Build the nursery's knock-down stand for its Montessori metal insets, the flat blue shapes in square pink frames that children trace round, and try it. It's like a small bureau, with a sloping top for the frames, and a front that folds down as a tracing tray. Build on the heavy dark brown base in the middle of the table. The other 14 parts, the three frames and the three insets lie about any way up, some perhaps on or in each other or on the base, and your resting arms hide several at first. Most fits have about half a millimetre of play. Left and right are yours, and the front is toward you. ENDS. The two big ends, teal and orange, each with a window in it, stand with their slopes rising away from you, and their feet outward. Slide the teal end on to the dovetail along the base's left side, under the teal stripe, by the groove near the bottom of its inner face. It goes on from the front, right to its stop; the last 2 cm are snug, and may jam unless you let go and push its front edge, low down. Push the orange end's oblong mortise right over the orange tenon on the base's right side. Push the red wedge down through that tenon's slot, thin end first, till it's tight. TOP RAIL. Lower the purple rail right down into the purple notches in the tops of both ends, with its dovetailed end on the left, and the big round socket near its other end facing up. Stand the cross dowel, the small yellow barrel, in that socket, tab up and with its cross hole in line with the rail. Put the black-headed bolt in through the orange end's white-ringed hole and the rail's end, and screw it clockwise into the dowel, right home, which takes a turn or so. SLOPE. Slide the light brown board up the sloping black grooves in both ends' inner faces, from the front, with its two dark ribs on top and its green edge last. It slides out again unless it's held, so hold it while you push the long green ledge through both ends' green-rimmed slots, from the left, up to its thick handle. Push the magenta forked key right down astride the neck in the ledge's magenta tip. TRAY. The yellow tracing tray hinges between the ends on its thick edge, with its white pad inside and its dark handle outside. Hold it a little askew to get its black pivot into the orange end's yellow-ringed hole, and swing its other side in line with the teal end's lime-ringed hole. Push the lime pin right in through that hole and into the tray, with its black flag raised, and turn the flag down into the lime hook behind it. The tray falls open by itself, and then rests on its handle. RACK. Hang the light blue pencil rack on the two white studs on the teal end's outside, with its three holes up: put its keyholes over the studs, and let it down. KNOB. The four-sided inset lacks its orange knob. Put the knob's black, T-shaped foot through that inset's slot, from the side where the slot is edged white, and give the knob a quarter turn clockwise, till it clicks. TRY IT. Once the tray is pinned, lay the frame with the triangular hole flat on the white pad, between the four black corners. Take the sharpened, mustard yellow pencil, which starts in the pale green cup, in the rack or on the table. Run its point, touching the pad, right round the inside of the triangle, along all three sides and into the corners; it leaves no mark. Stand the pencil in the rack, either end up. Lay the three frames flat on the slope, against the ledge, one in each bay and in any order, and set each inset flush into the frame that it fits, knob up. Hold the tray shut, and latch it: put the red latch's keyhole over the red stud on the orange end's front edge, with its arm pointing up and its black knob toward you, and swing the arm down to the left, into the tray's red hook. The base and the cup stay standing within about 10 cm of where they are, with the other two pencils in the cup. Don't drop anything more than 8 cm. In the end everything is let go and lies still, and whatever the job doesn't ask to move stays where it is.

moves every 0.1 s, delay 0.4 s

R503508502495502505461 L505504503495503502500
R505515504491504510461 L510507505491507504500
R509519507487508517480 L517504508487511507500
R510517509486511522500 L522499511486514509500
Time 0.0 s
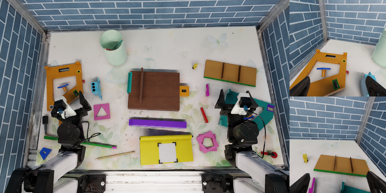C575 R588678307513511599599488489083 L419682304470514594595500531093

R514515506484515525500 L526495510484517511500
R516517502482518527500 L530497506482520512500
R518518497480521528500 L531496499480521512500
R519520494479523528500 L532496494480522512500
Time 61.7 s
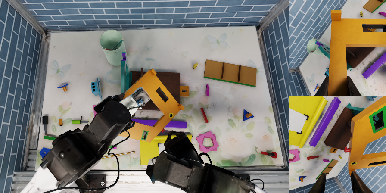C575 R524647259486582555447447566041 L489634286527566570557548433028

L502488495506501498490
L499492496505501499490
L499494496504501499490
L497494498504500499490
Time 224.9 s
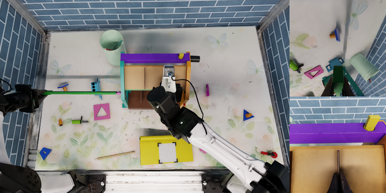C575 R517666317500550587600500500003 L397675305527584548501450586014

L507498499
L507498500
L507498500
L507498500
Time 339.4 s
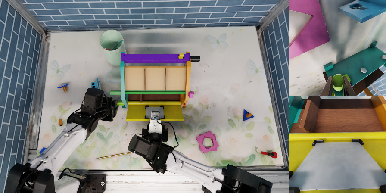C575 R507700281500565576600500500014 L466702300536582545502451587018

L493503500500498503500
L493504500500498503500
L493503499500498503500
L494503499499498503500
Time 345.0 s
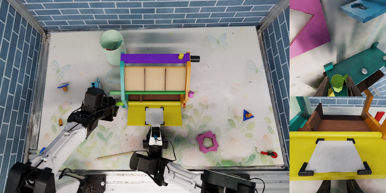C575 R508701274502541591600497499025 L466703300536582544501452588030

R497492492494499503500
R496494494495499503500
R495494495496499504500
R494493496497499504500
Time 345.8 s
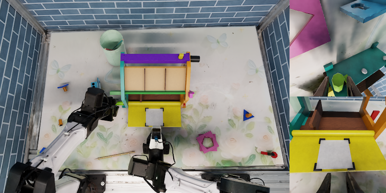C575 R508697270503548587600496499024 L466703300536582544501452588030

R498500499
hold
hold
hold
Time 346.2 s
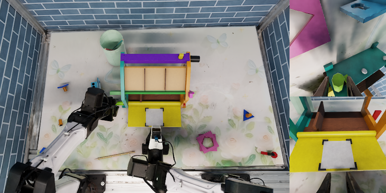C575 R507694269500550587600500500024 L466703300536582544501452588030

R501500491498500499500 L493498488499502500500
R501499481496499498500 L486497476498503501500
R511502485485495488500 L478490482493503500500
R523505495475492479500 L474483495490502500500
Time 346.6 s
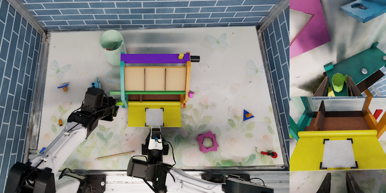C575 R506694269500551586600500500024 L466703300536582544501452588030

R533505501467488477500 L472483510485500498500
R536505499462483477500 L476482519482499497500
R535508491459476482500 L476487517479499495500
R533509487457472486500 L475490512478498494500
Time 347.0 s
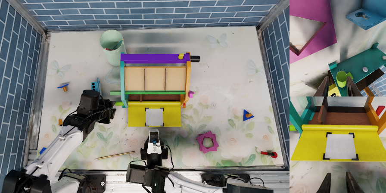C575 R507695265500560580600495504024 L460700298536584541501456590030

R532508486460467495500 L472490507478498492500
R530506486463463503500 L470489505478498491500
R525503486471460512500 L471488503479498490500
R522504485477458517500 L472488500481497489500
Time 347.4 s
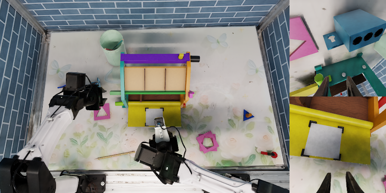C575 R519694267502584554597484520024 L451694311536587532494467594030

R516503485486457522500 L478490496484498489500
R511499488494457526500 L482493494486498490500
R507495491503459530500 L491498493489499492500
R504491495510460533500 L497503493491500493500
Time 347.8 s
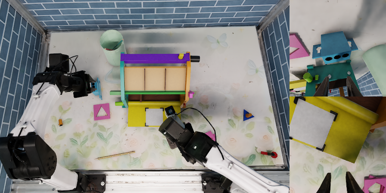C575 R532692267481596523587505550024 L438690320541589522485483597030

R504489497519463533500 L503506491493500495500
R505488499525465533500 L506507492495501496500
R505488499529470531500 L506505492496501496500
R506487500532475529500 L507506492496501496500
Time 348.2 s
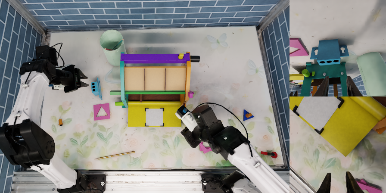C575 R540692267457589513568523569024 L433690322545588517482490598030

R504487499530480524500 L506507492496501496500
R503487498528485520500 L506506492496501497500
R500487498523488516500 L505505492496501497500
R500490497519491513500 L505504492496501497500
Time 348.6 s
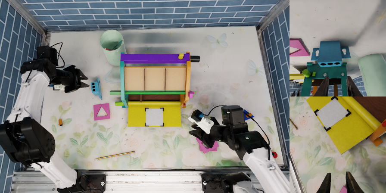C575 R548691268430569520545520587024 L433691322546587516482492598030

R498492497514492510500 L504504492496500497500
R498493496512494509500 L505504492496501497500
R497495496509495508500 L504504492496501497500
R498497495507496507500 L503503493497500498500
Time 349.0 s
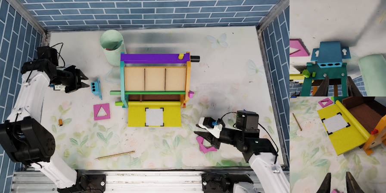C575 R550689268422557526537508593024 L433691322546587516482492598030

R497497495505497506500 L502501494
R497498495503497505500 L502500496
R496499495502497505500 L500497499
R496499496501497505500 L500497500
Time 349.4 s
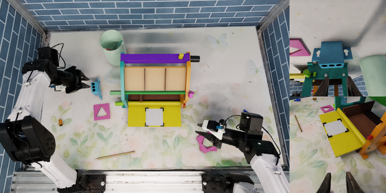C575 R551688268419551529535501594024 L434693320548587513482495598030

R496499496501498505500 L500497501
R496500496501498505500 L500497501
R497500496501498504500 L499497501
R498500497 L499497501
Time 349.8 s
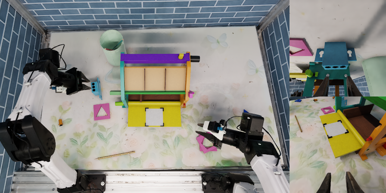C575 R551687268419551530534500594024 L434693319548587512482496598030

L499497501
L500497501
L500497501
L500497501
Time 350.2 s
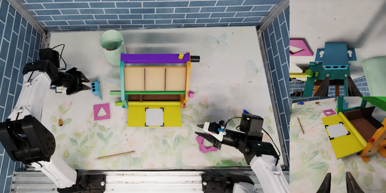C575 R550687267417547529532500595024 L434693319548587512482496598030

L499497501
L499497501
L500497501
L500498501
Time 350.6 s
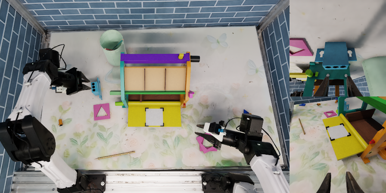C575 R550687267416546528532500595024 L434693319548587512482496598030

L500498501
L499498501
L499498501
L500498501
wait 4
L501503501500500500540
L502507501500500500540
L503510501499500500526
L504513500498500500506
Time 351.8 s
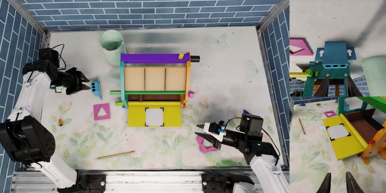C575 R550687267416546528532500595024 L434693319548587512482496598040

L505516499
L506519498497500500500
L506522497496500499500
L506524497496500499500
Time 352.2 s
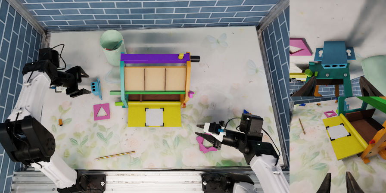C575 R550687267416546528532500595024 L434693320548587513482495598075

L506525498496500500500
L506527498496500500500
L506528498496500499500
L506529498496499499500
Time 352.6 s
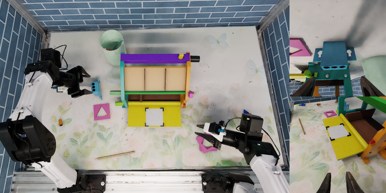C575 R550687267416546528532500595024 L436694320548587513483495598075

L505529497495499499500
L505528497495500499500
L505525496495500499500
L504524495495500499500
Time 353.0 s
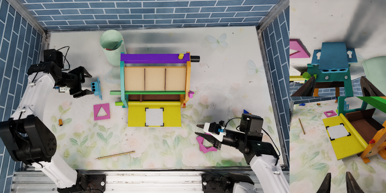C575 R550687267416546528532500595024 L437696320548586514483494598075

L503522495495500499500
L503521495495500499500
L503520495495500499500
L503520495495500499500
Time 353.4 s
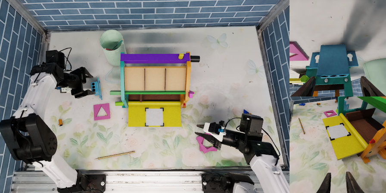C575 R550687267416547528532500595024 L438698320548586514483494598075

L503518495495500500500
L502511497497500500500
L501503500
hold
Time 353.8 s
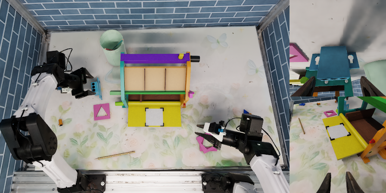C575 R550687267416547528532500595024 L438701320549587512483496598075

hold
hold
L499499500500500500460
L499499500500500500460
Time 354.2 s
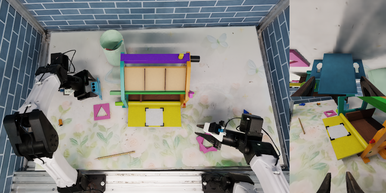C575 R550687267416547528532500595024 L439704319549587510483498599075

L499499500500500500460
L499499500500500500460
L499499500500500500460
L499499500500500500460
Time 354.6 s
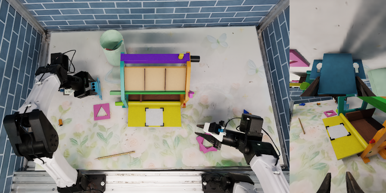C575 R550687267416547528532500595024 L439704319549587510483499599050

hold
hold
hold
hold
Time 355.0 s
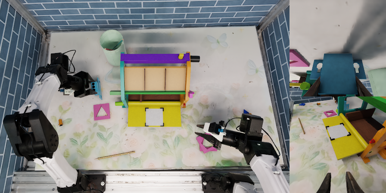C575 R550687267416547528532500595024 L439704319549587510483499599050

L503481499
L505462498501501498490
L520462497498507496490
L536467495495514494490
L551473501498517495490
L559483506500518496490
L549497507499511499490
L535503510499504501490
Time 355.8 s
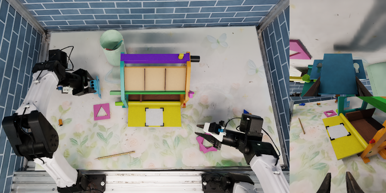C575 R550687267416547528532500595024 L443694321550586506489499599050

L523506507
L516506505498496501490
L512504505499497501490
L511503505
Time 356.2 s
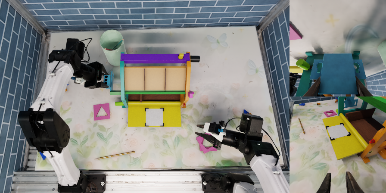C575 R550687267416547528532500595024 L459692324551586500504498600050

L511502504
L510502504
L506501504
L503501504
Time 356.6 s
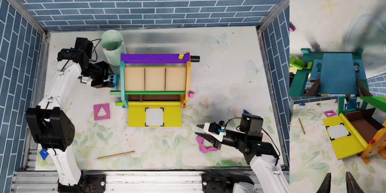C575 R550687267416547528532500595024 L463694324551586498502501600050

L502502504
L502502503
L502501503
L501501502
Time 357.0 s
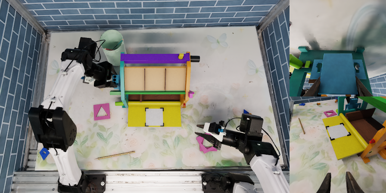C575 R550687267416547528532500595024 L465694324551586498502501600050

L501501501
hold
hold
hold
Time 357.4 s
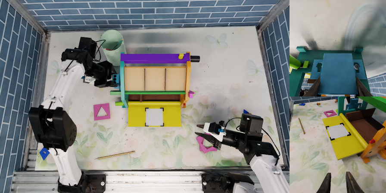C575 R550687267416547528532500595024 L465694325550586500501500600050

hold
L503502501500500501490
L507502504501501502490
L506502504
L504500504
L500497504
L498495505
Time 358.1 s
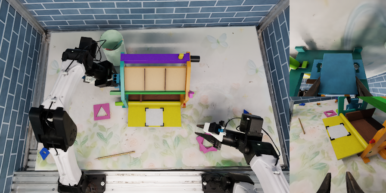C575 R550687267416547528532500595024 L466694325550587500501500600050

L499495505
L499495505
L499495504
L499497503
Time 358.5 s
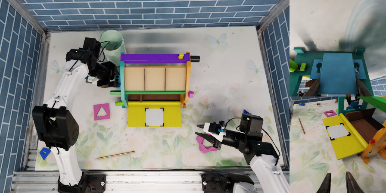C575 R550687267416547528532500595024 L467695325549587499502500600050

hold
hold
hold
hold
hold
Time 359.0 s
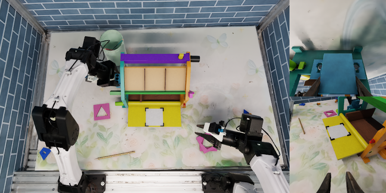C575 R550687267416547528532500595024 L467695326549587500502499600050

L502499499
L504499499
L506498499
L507498499
L509498500
L510498500
L510498500
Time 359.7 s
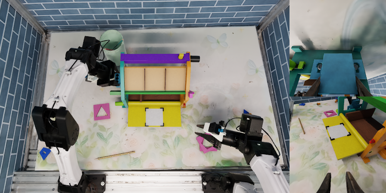C575 R550687267416547528532500595024 L468695326549587500501499600050

L512499500
L512499500
L511498500
L508498500
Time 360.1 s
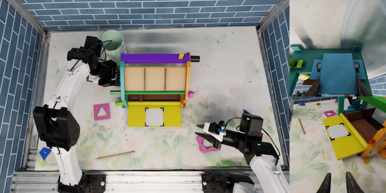C575 R550687267416547528532500595024 L469694326547588500501499600050

L506499500
L506499500
L506499500
L506499500
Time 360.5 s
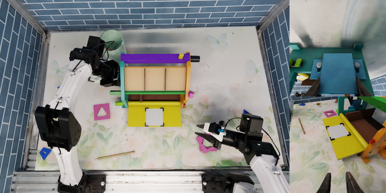C575 R550687267416547528532500595024 L471694326547588500501499600050

L506499500
L505499500
L505499500
L505499499
L505499499
L505499499
L505499499
L504499499
L504499499
L504499499
L504499499
L504499499
L500500500500500500490
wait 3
L498502500
L496504501
L495505501500500499490
L494507501
L493510501500500498490
L493510501
L493512501
L493513501
L493513501
L493513500
L492515499499499501490
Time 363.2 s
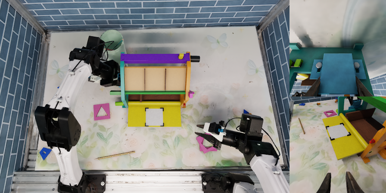C575 R550687267416547528532500595024 L471695326549587501501499600050

L491518498498499502490
L491518498498499503490
L490521497498499504490
L489523497497499505490
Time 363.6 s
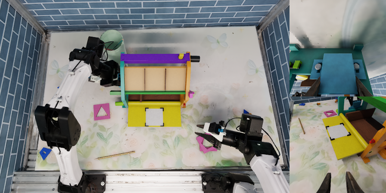C575 R550687267416547528532500595024 L471695326550587501501499600050

L500500500500500500490
hold
hold
hold
L497499501
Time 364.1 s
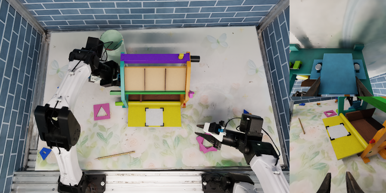C575 R550687267416547528532500595024 L471696326550586500501499600050

L494499501501499501490
L492499501
L490499502501499502490
L490502501
L490505501
L490507501
L490509501
L490510501
L490509502
L489510501500499503490
L488512500499499504490
L488513499499499504490
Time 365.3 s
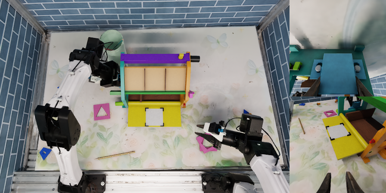C575 R550687267416547528532500595024 L471697326550586500501499600050

L487515499498499505490
L486518498498499505490
L486517497498499506490
L486516497498499506490
L486516497498499506490
L486516497498499506490
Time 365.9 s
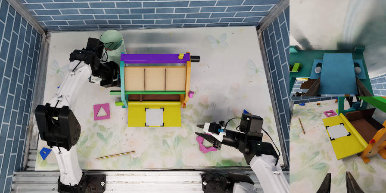C575 R550687267416547528532500595024 L471697326550586500501499600050

L486516498498499506490
L486516497498499506490
L486516497498499506490
L486516497498499506490
L486516497498499506490
L492508499499499503514
L499500500500500500513
L499500500500500500512
L492502500500499503500
L489503501500499504500
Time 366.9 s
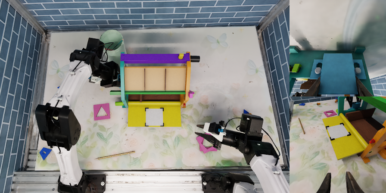C575 R550687267416547528532500595024 L472697326551586500502499600056

L489503501500499504500
L489503501500499504500
L489503501500499504500
L489503501500499503500
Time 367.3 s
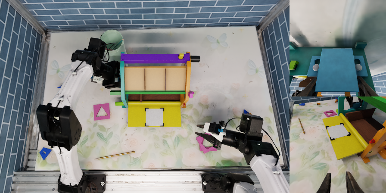C575 R550687267416547528532500595024 L473697326553585500502499600062

L489503500500499503500
L490503500500499503500
L491503500500499503500
L493503500500500503500
L493503499500500503500
L494502499
L495502499
L496501499
L497501498
L498500498
hold
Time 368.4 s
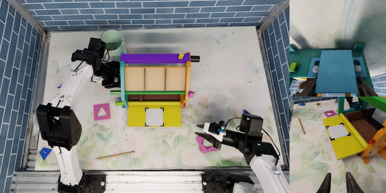C575 R550687267416547528532500595024 L472697326551586500503498600062

hold
hold
hold
hold
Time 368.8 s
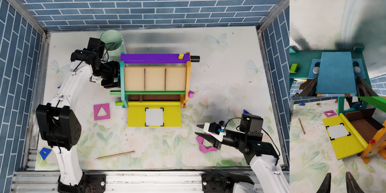C575 R550687267416547528532500595024 L471697326550586500502498600062

L493484500501501500500
L486469500503502500500
L472461491508510501500
L463458482513517502500
L457460469520526504500
L456466461525533505500
